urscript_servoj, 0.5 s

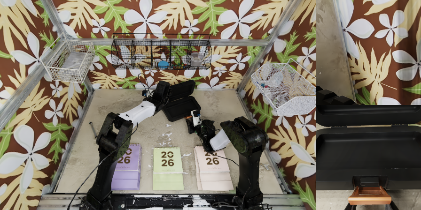R joints 18 125 40 67 -3 -1, 451 -142 28, 88 36 -32, 37 -93 -2, 35. L joints -31 127 101 -2 -13 -97, 561 6 170, 84 -27 -47, 44 -15 88, 45. Camera -45 62 795, 63 0 -78, 0 -100 0
servoj([0.3073, 2.1758, 0.6924, 1.1725, -0.0587, -0.0155]) # right
rq_move(163) # right
servoj([-0.5429, 2.2181, 1.7566, -0.0278, -0.2187, -1.6953]) # left
rq_move(137) # left

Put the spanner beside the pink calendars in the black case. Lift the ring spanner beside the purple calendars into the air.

servoj([0.2886, 1.8849, 0.5985, 0.9319, -0.0674, -0.0670]) # right
rq_move(113) # right
servoj([-0.4969, 1.8764, 1.3765, -0.1137, -0.2087, -1.5177]) # left
rq_move(154) # left
